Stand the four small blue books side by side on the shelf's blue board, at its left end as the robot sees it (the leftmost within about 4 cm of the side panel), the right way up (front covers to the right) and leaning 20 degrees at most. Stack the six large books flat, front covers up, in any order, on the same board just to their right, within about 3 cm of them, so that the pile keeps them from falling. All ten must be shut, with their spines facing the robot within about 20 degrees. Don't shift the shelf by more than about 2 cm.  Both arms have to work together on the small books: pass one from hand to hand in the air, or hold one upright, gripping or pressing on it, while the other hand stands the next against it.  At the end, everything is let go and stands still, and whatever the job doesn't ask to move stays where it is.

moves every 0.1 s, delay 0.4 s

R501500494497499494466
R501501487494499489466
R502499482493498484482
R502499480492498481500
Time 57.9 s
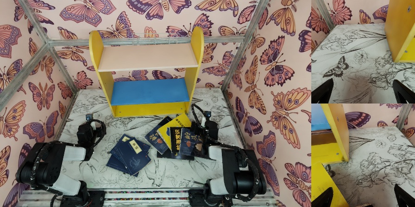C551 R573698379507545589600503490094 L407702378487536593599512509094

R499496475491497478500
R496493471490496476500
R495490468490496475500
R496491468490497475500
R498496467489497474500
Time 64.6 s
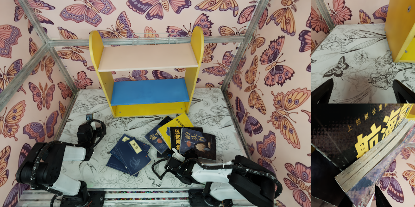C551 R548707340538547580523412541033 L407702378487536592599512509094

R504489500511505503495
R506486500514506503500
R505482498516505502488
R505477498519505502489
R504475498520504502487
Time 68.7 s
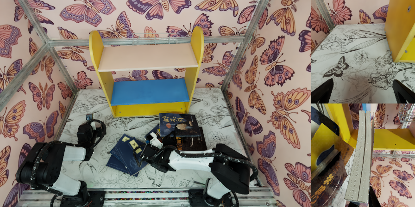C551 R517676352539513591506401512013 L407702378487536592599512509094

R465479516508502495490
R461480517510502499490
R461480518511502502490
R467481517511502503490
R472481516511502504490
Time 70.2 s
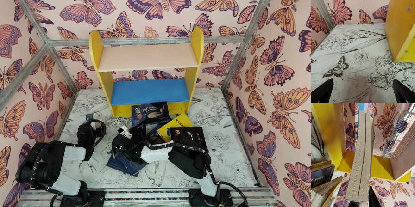C551 R480675366534502594484402508013 L407702378487536592599512509094

R494484507508502517490
R494484507508501518490
R495483506508501517490
R497484505507500515490
R498486505506500513490
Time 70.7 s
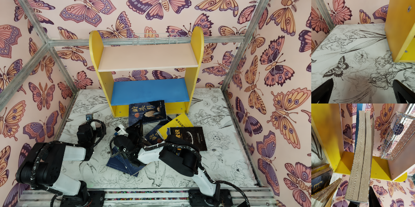C551 R476676367536499593485401505013 L407702378487536592599512509094

R499486504505499512490
R499486504505499512490
R499486504505499512490
R499486504505498512490
R499486504505498511490
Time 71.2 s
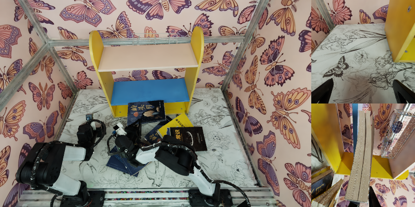C551 R476675368538499592489401503013 L407702378487536592599512509094

R500488504504499510490
R500489503504499508490
R499490502503499506490
R499493501502499503490
R500495501
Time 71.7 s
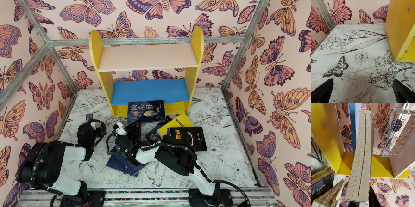C551 R476674368538499592495400501013 L407702378487536592599512509094

R500498501
hold
hold
R500502501
R499503501
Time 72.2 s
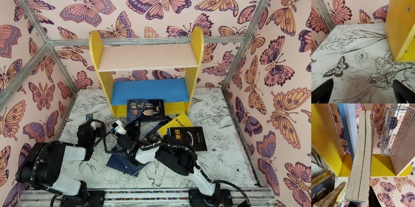C551 R476671368537499593501400498013 L407702378487536592599512509094

R500503501
R499503501
R500503501
R499503501
R499503500
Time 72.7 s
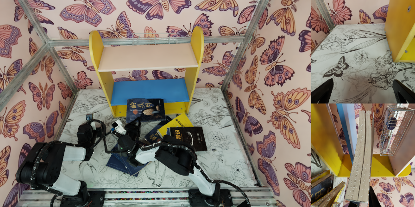C551 R476670368537498593500400498013 L407702378487536592599512509094

R495505515499498499490
R492506529499496498490
R490507537499495497490
R492511541498496496490
R492515541498497496490
R493514533498497497490
R496511534499499498490
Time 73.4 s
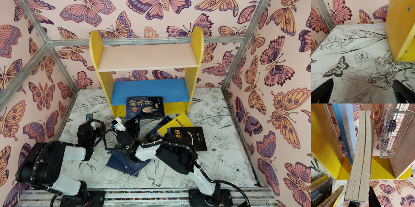C551 R475669375536498593501400497013 L407702378487536592599512509094

R498508536499500499490
R498505532500501501490
R501507531500503501490
R503509529500504502490
R501514519
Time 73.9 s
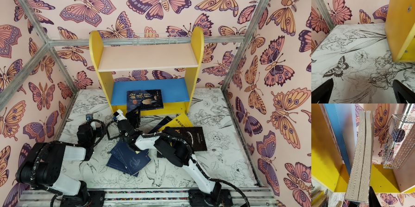C551 R473673391534498594498400498013 L407702378487536592599512509094

R501519510499502500490
R501515501
R500509499
R500502498501501501528
R500500498501501501528
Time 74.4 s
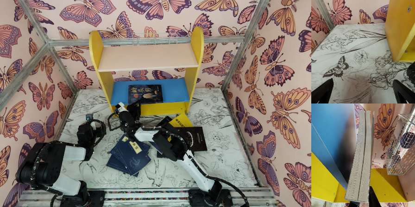C551 R474676403537498593499400498013 L407702378487536592599512509094

R500500497501501501522
R500502497
R501504497
R501504498
R503504490499502500500
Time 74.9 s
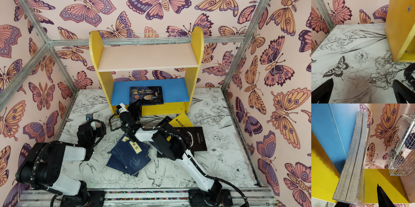C551 R474678403537498593500400498040 L407702378487536592599512509094

R504504484
R505504480499503500500
R504501481
R503493483
R503491485501501502500
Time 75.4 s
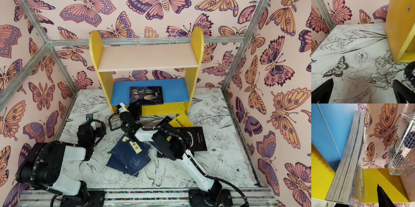C551 R475678402538498593500400498040 L407702378487536592599512509094

R504490485
R503488485501499502500
R502485485
R502483486502499502500
R502482489502499503500
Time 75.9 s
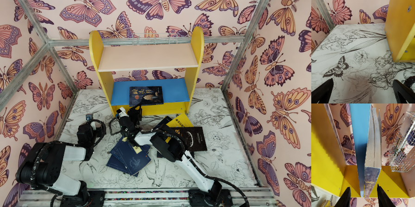C551 R474683397539499592497400500040 L407702378487536592599512509094

R503484491
R504485494
R503485494
R503485494
R503485495
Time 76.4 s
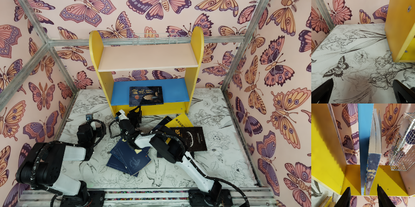C551 R474683394537498593497400499040 L407702378487536592599512509094

R502487496
R501492497
R501500498
R500504499
R500504500
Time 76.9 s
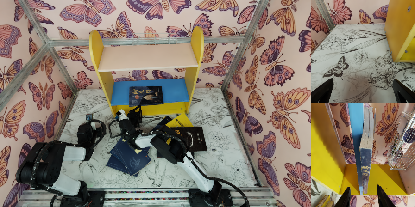C551 R475679393537498593499400498040 L407702378487536592599512509094

R500503500
R500503500
R500503500
R500503500
R500502501
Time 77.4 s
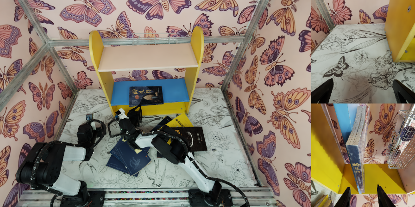C551 R475678393537498593500400498040 L407702378487536592599512509094

R500502500
R500502500
R498503503499494500469
R496504505498487501469
R495503507497480502484
R493496510498477505500
R508491510498482505500
R523492510498489503500
R531495508498494501500
R519495507499496501500
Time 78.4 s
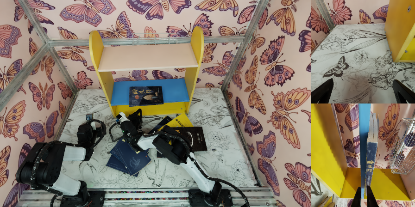C551 R474682392523502597498400502008 L407702378487536592599512509094

R505494506500496502500
R497493512501496502500
R497493517501497502500
R497492521
R498492524
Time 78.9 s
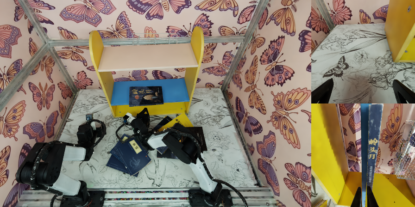C551 R483682394516506599499400506008 L407702378487536592599512509094

R498495523
R498502517
R498506515
R499507516500500499500
R500505518
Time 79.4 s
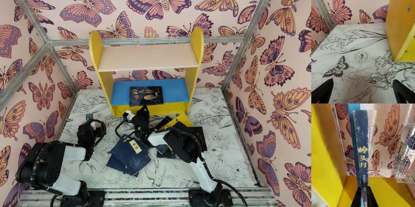C551 R482679398513505599501400505008 L407702378487536592599512509094

R501505519500502499500
R502505518
R501505515
R501506512
R501506510
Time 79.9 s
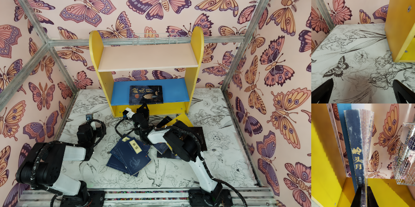C551 R481679400513505599502400505008 L407702378487536592599512509094

R501506510
R501506510
R501505510
R502505508
R502505505
R501505503
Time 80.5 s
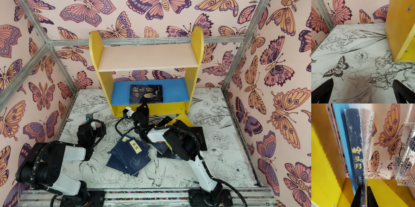C551 R481679402514505599502400505008 L407702378487536592599512509094

R501505501
R501505500
R501505500
R501505500
R501505500
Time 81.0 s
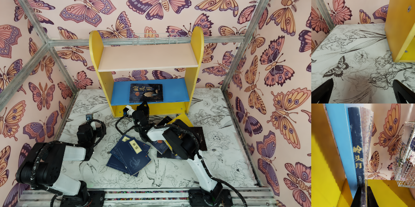C551 R482679404514504599502400504008 L407702378487536592599512509094

R501505500
R501505500
R500505500
R500505499
R501504500
R504503485499502500500
R508502470499503501500
R511502458498505501500
R513495450497505501540
R506466449502503507540
R505446454506503512525
R509441457507504514505
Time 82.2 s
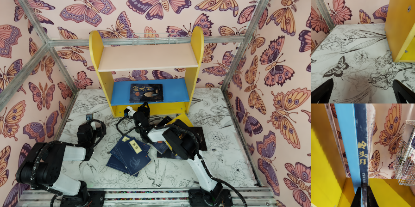C551 R485687400517508598496400509009 L407702378487536592599512509094

R514448457505504513500
R516457457503504510500
R516458456503504509500
R516458456503504509500
R516460458502503509500
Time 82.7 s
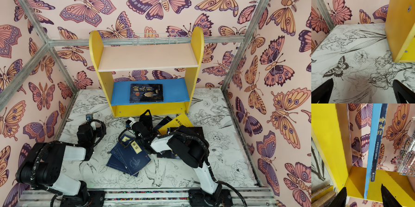C551 R488682384517512598496401513052 L407702378487536592599512509094

R517460458502503509500
R518461457502503510500
R516468464502503508500
R518472464501503508500
R520476464501503508500
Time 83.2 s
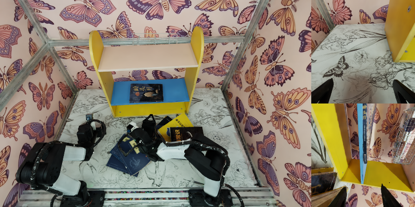C551 R493673370517515597500401515052 L407702378487536592599512509094

R523479462500503510500
R524481462499503512500
R528491465497503510500
R529498466496502508500
R531506471496502507500
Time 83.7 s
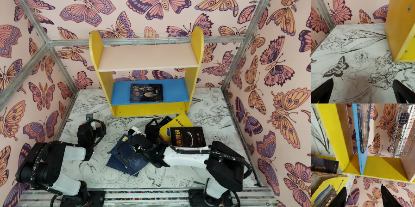C551 R497667357516520597505402519052 L407702378487536592599512509094

R532514475495502506500
R530519480496501505500
R528520483496501507500
R527520484497502510500
R524518486498502511500
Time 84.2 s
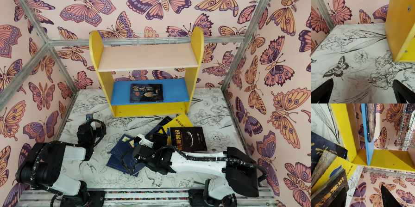C551 R507672348517529594509404528052 L407702378487536592599512509094

R523519486500503512500
R522521485500504513500
R518517486501504514500
R513515485502502512500
R509512485502500509500
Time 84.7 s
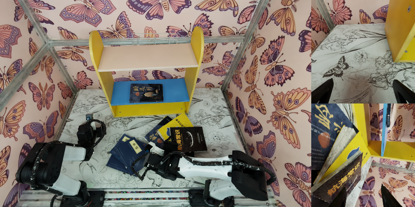C551 R520685343520537591511407536052 L407702378487536592599512509094

R506510486502499506500
R504507488502499505500
R503505490503499504500
R503505491502498502500
R503503493502497501500
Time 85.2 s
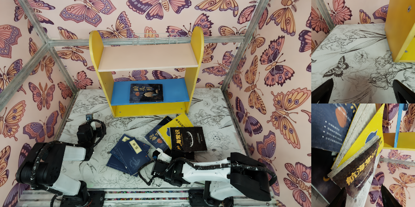C551 R527695338521541589517409538052 L407702378487536592599512509094

R502501494502497500500
R501501494503497500500
R499501494503497500500
R500501494503497499500
R500498495503497501500
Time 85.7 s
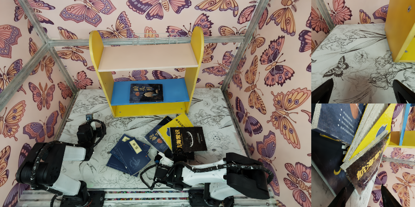C551 R530699335521542588515409539052 L407702378487536592599512509094

R499495497503498502500
R499494498504498502500
R498493498504498503500
R498493498504498503500
R498493498504498503500
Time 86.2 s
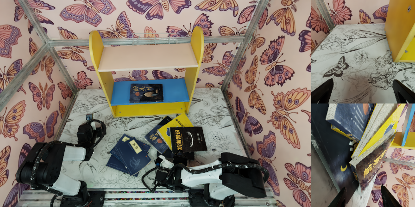C551 R530702334521542588511409540052 L407702378487536592599512509094

R498492500504499503500
R499492501503500502500
R500494501503500501500
R500495501
R500497501
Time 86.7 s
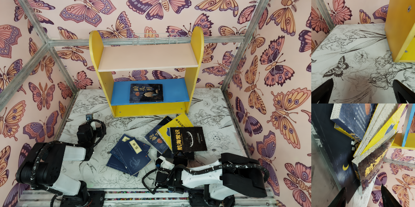C551 R529702333519542589512409540052 L407702378487536592599512509094

R500498501
hold
hold
hold
R497502505501498498500
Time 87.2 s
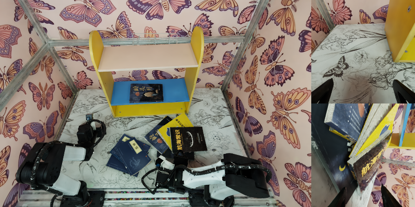C551 R529700333519540590513408538052 L407702378487536592599512509094

R495504510502496497500
R495507514503497498500
R495507516503498500500
R493506516504499502500
R493506516504499503500
R494507516503499503500
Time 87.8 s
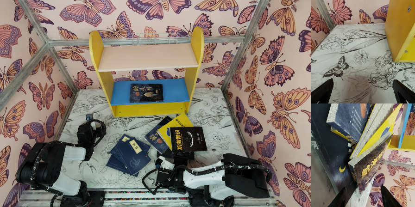C551 R530702335518538591508408537052 L407702378487536592599512509094

R494507516503499503500
R494506516502498504500
R493506516501498504500
R492501516502500507500
R490498516502500510500
